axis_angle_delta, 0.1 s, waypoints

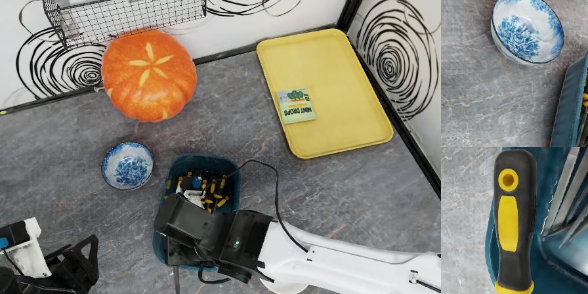R 271 49 106, 25 47 -85, -16 -84 -51, 6. L 311 204 156, 70 -36 -62, -8 -90 43, 50. Camera 148 -3 754, 41 -13 -90, -31 -95 0

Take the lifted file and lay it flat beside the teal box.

right position: -1.2 2.8 2.7; rotation: 0.81 -0.30 0.50 15.7; gripper: 0.0
left position: -2.5 -3.0 0.4; rotation: -0.51 0.80 -0.32 11.2; gripper: 4.3
